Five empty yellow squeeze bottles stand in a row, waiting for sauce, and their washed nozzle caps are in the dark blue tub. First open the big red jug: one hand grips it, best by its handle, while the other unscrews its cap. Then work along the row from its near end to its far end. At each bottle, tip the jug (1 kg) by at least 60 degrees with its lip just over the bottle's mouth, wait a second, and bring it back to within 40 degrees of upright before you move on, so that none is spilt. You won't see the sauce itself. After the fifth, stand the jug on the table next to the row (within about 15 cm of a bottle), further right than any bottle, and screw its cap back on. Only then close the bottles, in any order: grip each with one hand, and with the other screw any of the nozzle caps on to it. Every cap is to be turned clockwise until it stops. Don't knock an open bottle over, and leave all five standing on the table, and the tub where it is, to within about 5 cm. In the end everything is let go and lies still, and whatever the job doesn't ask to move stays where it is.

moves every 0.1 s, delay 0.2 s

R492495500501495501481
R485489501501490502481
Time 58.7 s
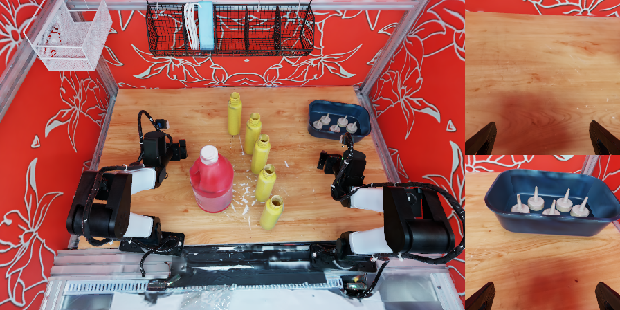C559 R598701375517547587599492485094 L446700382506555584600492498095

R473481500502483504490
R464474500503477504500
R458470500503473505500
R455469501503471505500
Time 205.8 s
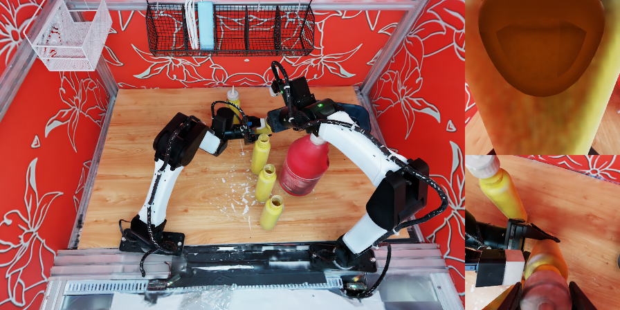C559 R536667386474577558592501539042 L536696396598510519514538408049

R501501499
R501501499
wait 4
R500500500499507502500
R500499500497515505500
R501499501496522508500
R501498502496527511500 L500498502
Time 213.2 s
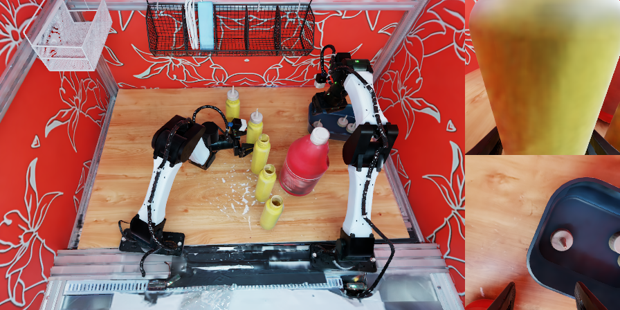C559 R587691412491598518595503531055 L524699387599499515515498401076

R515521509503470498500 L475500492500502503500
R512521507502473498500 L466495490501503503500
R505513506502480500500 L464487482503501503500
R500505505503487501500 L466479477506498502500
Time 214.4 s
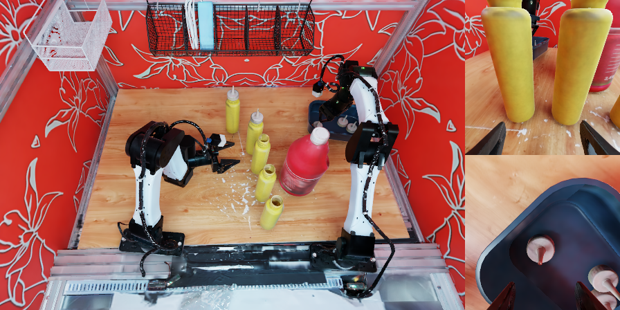C559 R594700415487598517577499563055 L504700371596510525526498403076

R500498498 L506489492504495501500
R500496499 L505489495504495501500
R501495499 L504490495503496500500
R501495499 L504490494503496500500
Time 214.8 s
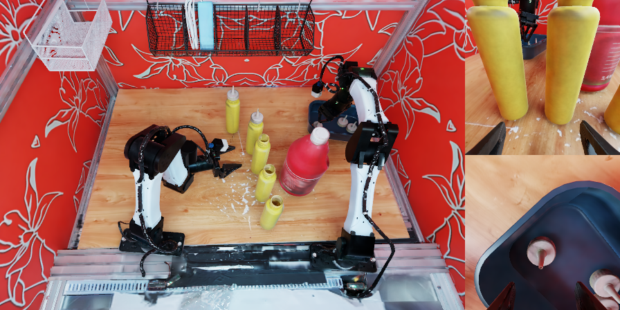C559 R593701415486598517577500564055 L505699366595513530530499405076

R501495500 L504491494502496500500
R501495500 L504490495502497500500
R500494500 L504488498503498499500
R500494501 L503490500503499499500
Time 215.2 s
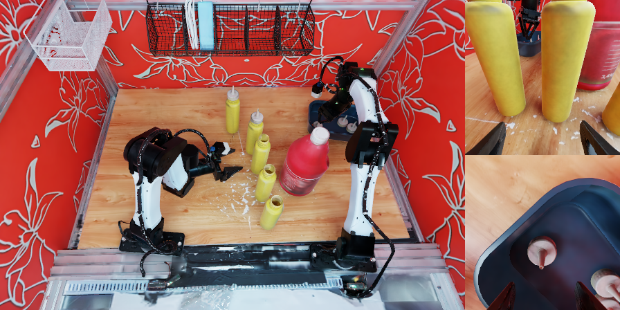C559 R593701415486598516577500564055 L506700364593515533534499406076

R500496500 L502492500
L503492500
L503492499
R500502500 L503492499
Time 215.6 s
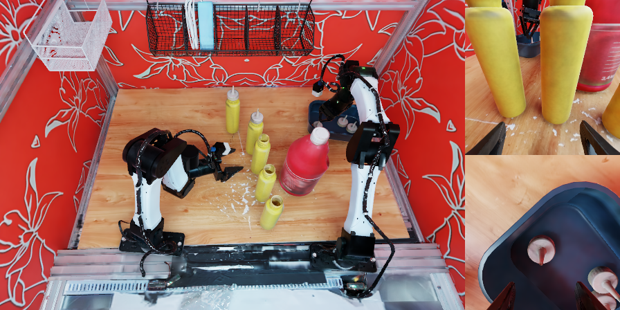C559 R593699415487597518577499564055 L506699364593515534535500406076

R500502500 L502492499
R500502500 L501495500
R500502500 L501498500
R500502500
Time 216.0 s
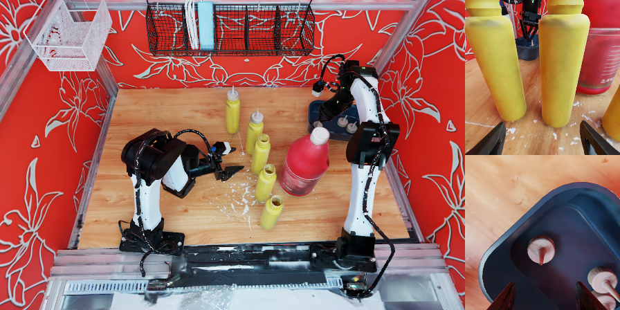C559 R593699415487597518577499564055 L506697364593513535535502406076

hold
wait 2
L506501499499501500500
L510501498498503500500
L512501498498503499500
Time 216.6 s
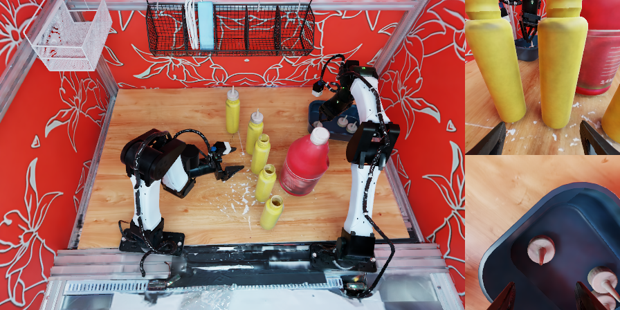C559 R593699415487597518577499564055 L507697363593513534534502406076

L511501500498503499500
L510503500498503499500
L510505499497502500500
L510507499496503500500
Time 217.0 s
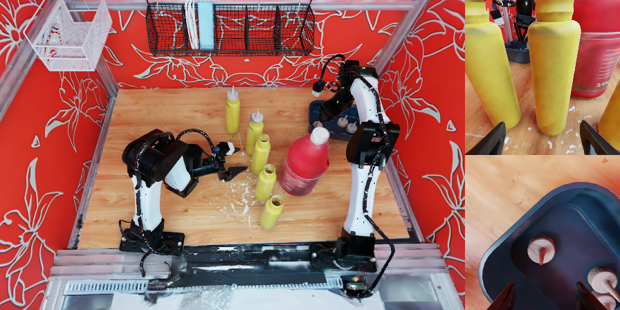C559 R593699415487597518577499564055 L510696363594512531531502405076

L509508499495502500500
L506508501496501500500
L503508501496501500500
L501508501496500501500
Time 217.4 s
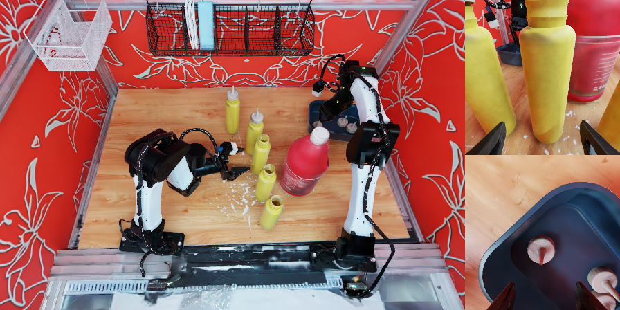C559 R593699415487597518577499564055 L513696362595512529529502404076

L501507502497500500500
R500502500 L501506502497500500500
R500502500 L501506502
R500502500 L501504501
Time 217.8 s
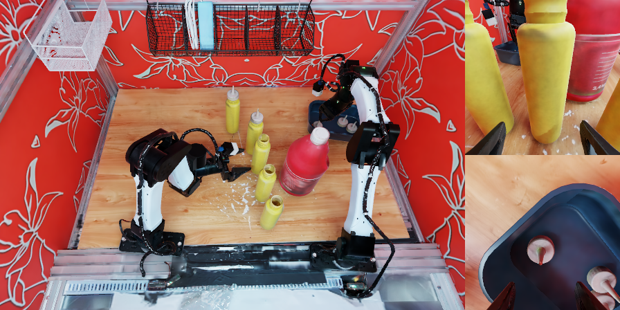C559 R593699415487597518577499564055 L513697362595512528529501404076

R500503500
R500503499
R500504499
R500504499 L500498500
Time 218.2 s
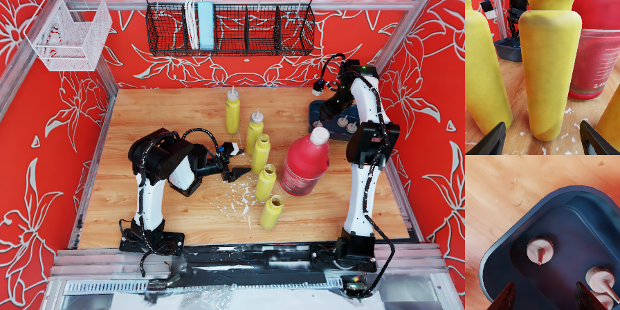C559 R594698415487597519577498564055 L513698362595514528529498404076

R500504499
R500503498
R500503498
hold
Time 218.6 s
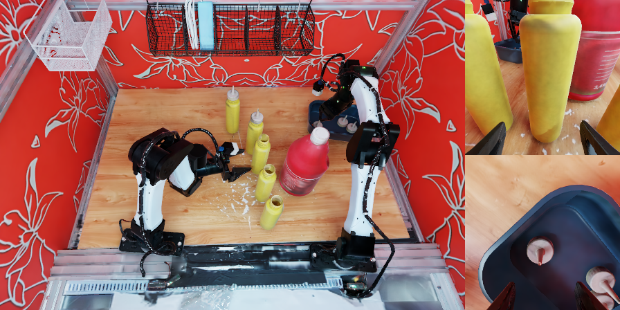C559 R594699415487597518577498564055 L513698362595513528529499404076

hold
hold
hold
hold
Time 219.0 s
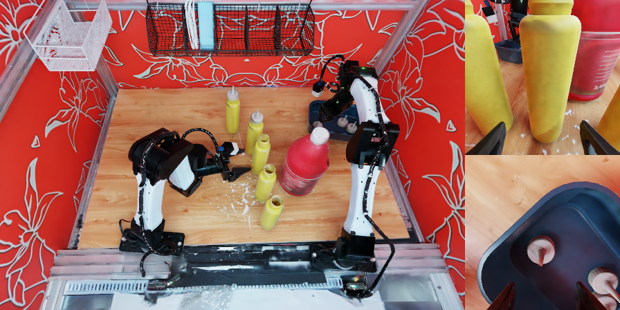C559 R593700415487598517577499564055 L513698362595513528529499404076

R500498501
R500498501
R500497501
R499507502499498499500 L510501504500499499500
R497516502499496499500 L520501509499498498500
R495528504498493499500 L530501512500497497495
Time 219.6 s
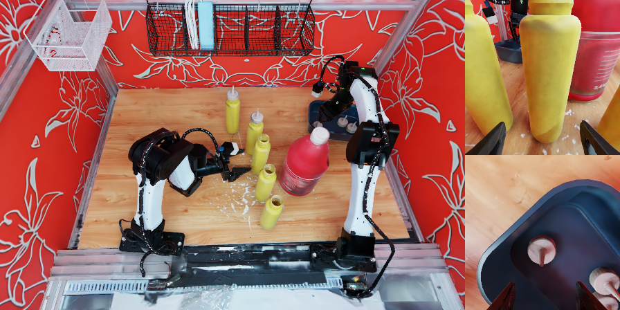C559 R593700415487598517577499564055 L514698362595513528528499404076

R493538503497491500500 L533500514500496497495
R494539504497492500500 L527500512500497498500
R493537503498493500500 L521501510500497498500
R493528504499494500500 L513501508
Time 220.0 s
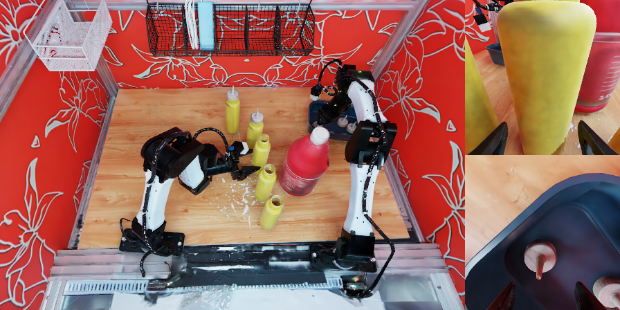C559 R594708416486598515575500566055 L525699364596510526527498404072

R492521505501495500500 L509503506
R492515505501496500500 L505500503500499500500
R492514503500496500500 L503499503
R492510502500496500500 L501500503
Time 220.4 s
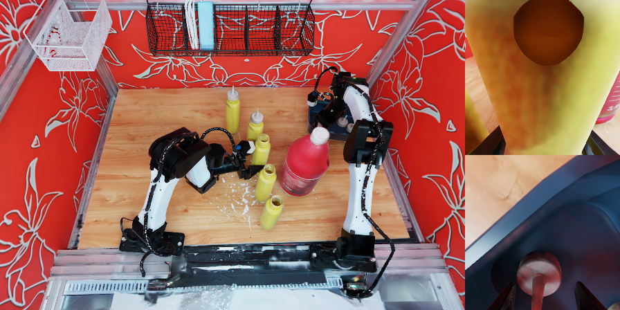C559 R593715416486598514574501567055 L528700365596509527527498404072

R493509500500496500500 L501501503
R494508499499497500500 L501501503
R494507499499497500500 L501500503
R494504499499497500495 L500501502500499500495
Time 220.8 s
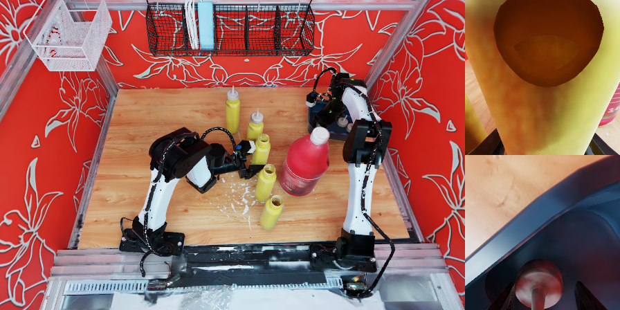C559 R593716417486598514574500568055 L528699366596509527527499404072

R494504499499497500495 L500502501499499501495
R495504499499497500491 L500502501499500501491
R496503499499498500491 L500501501500500500491
R499502499500499500491 L500500500500500500491
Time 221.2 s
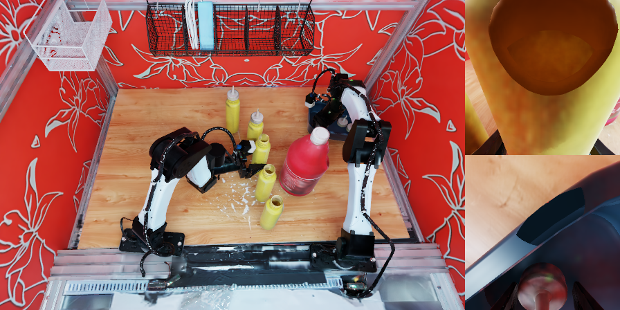C559 R592717417486598514572500569048 L528700366596509527528498404064

R499501499500499501491 L500499500500500500491
R499502499499499501491 L500499500500500500491
R499502499499500501495 L500499500500500500491
R499501499499500501495 L500499499500500500494
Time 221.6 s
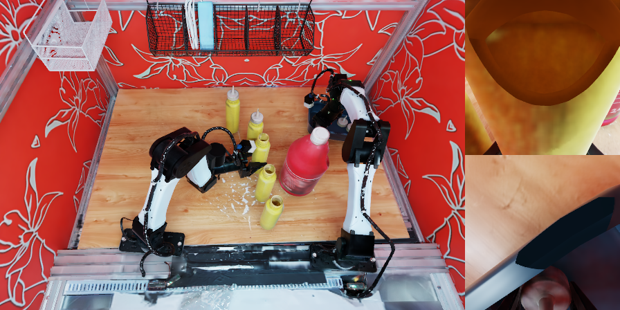C559 R592717417486598514572500570042 L528700366596510527528498404053

R499501499500500501495 L500499500500500500495
R499501499500500501506
hold
R500496499 L500499500500500500506
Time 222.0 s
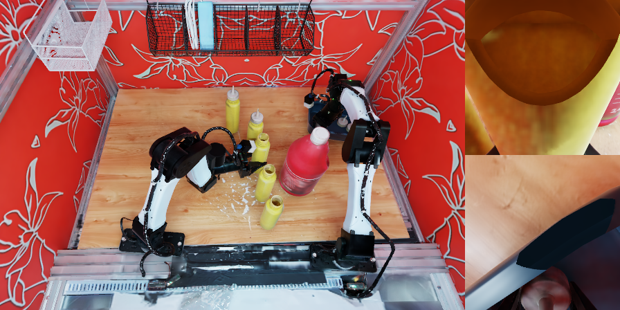C559 R592717417486598514572500570042 L528700366596510527528498404050

R500491498 L500498499499500501500
R501476497501499501500 L499494499499500502500
R502461495 L498489498499500503500
R503459497502499500500 L498489498
R499452495505495500500 L495487498503501504500
R494452488504490500500 L492488497506502506500
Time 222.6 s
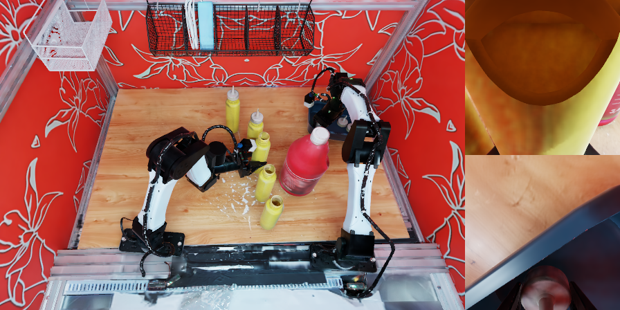C559 R591711417485598514570501571042 L528698366595513527528496404049

R491444484505487499500 L490487496508503507500
R492443488507489499500 L491488496508502505500
R484439488509489500500 L489493497509502505500
R477442485508488500500 L487497497510502505500
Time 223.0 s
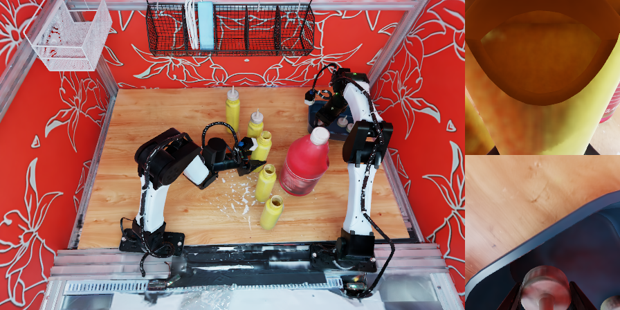C559 R590707413484598511565502576042 L527695365595517527527501404049

R472445481507487500500 L485496498513503505500
R477454485506489500500 L489493499512503503500
R476456484506490500500 L490493498512503503500
R475457482505490500500 L489495497512503504500
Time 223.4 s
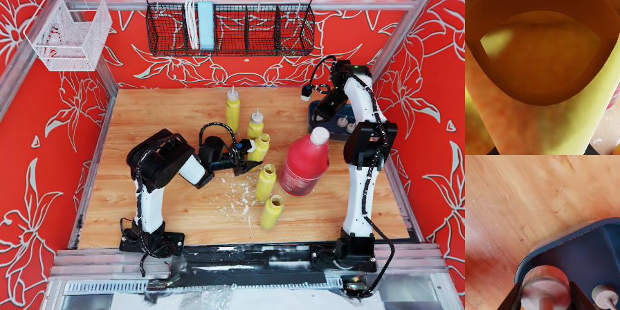C559 R582694409482597514553498585042 L523696366594521528526511404049

R471455478505489500500 L486497497512503505500
R475458482506491500500 L489495498510503503500
R474458480506491501500 L491494499508502501500
R474459479506491501500 L492493498507502500500
